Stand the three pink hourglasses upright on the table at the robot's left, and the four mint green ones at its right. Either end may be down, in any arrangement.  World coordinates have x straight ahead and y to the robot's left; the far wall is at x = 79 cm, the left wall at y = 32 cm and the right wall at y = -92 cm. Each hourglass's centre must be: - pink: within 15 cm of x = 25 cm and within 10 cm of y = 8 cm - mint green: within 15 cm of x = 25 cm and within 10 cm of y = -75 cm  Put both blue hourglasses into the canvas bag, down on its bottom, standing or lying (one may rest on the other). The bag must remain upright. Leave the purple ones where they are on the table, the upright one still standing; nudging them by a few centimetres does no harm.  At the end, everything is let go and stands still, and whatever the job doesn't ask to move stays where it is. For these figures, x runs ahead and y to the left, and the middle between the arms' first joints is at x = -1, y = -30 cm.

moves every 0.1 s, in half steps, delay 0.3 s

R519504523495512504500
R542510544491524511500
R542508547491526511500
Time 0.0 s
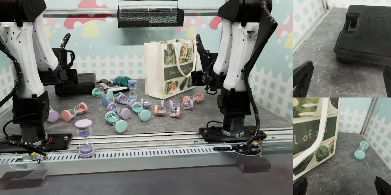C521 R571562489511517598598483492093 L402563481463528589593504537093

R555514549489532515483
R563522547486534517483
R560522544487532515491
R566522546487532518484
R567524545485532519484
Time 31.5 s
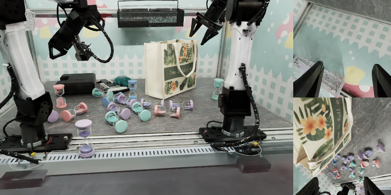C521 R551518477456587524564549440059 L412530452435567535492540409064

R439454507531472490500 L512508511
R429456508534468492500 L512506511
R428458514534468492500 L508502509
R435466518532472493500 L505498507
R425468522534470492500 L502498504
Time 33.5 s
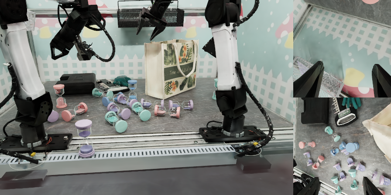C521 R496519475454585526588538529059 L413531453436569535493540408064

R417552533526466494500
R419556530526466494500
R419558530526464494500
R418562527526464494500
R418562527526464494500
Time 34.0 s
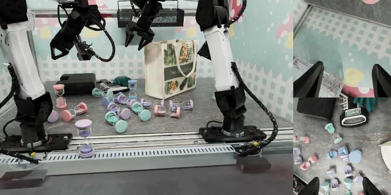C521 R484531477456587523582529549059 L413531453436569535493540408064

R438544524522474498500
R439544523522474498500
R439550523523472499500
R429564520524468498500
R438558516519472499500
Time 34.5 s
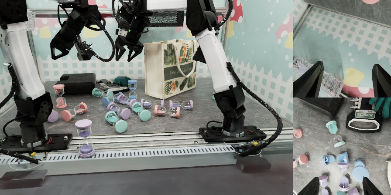C521 R475543479458588521574520564059 L413531453436569535493540408064

R438562516517472498500
R440560517519472499500
R437564517521470500500
R442560513518474501500
R448554510516476500500
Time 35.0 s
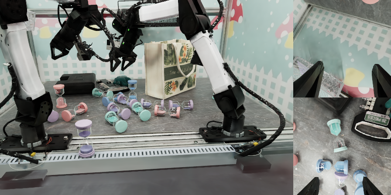C521 R467555480459589520563511577059 L413531453436569535493540408064

R455542511515480502500
R459534511514482503500
R463532509511486504500
R467530509511488504500
R468528507510488503500
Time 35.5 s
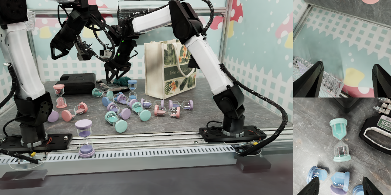C521 R461566480459589519552505585059 L413531453436569535493540408064

R469526506510490503500
R469526506510490503500
R469526506509490505500
R469524506507492504500
R474520506507494504500
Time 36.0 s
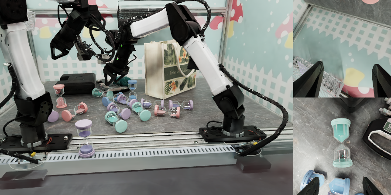C521 R460570480459589520548503588059 L413531453436569535493540408064

R474514506507494504500
R476506505506494506500
R476506505506496506500
R476506505506496506500
R476506505506496506500
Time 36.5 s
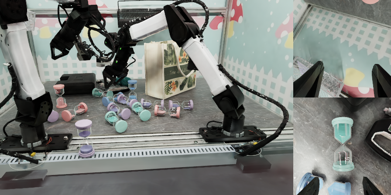C521 R459572480459589519546502589059 L413531453436569535493540408064

R479506504504496505500
R486506504
R494500503
R496494502
R498492503
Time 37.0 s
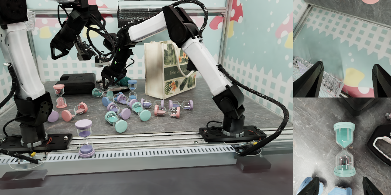C521 R457573480457588520545501589059 L413531453436569535493540408064

R499494502
R499494502
R499494502
R499494502
R499494502
R501494503
R502496501
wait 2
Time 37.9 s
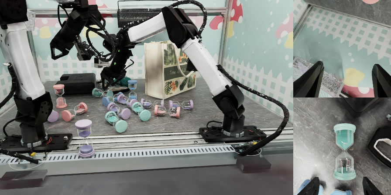C521 R456573481457588521545501589059 L413531453436569535493540408064

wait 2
R501514507
R501530514
R499530513
R495544509
R496552507
R497548505
R498550503
R499548502
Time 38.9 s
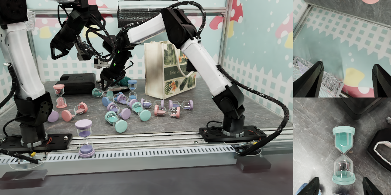C521 R455575482456587522544500590059 L413531453436569535493540408064

R499548502
R503544499
R503544499
R503544499
R501546498
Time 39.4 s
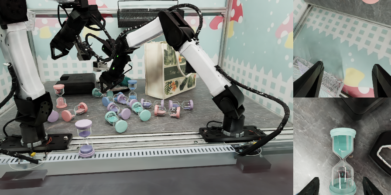C521 R454579483455587522544500590059 L413531453436569535493540408064

R504542498
R505538496
R506532494
R507530495
R507530495
